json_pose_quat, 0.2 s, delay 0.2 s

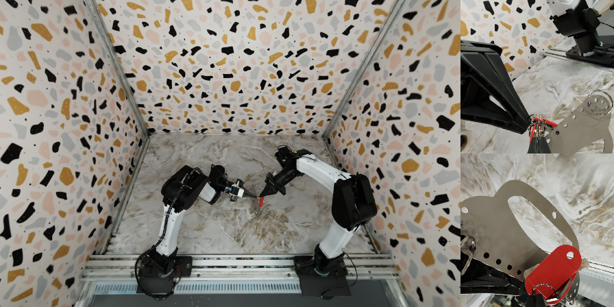R 251 -85 131, -27 66 -70, -53 -71 -46, 2. L 248 -47 120, -38 -92 -1, -80 33 -51, 2. Camera -144 77 874, 64 -3 -76, -1 -100 3
{"right": {"position": [0.251, -0.085, 0.131], "rotation": [0.312, -0.897, 0.215, 0.228], "gripper": 0.002}, "left": {"position": [0.248, -0.047, 0.120], "rotation": [0.463, 0.226, -0.672, 0.532], "gripper": 0.002}}

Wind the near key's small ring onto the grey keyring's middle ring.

{"right": {"position": [0.241, -0.089, 0.119], "rotation": [0.344, -0.868, 0.262, 0.245], "gripper": 0.000}, "left": {"position": [0.259, -0.052, 0.128], "rotation": [0.437, 0.224, -0.670, 0.558], "gripper": 0.000}}
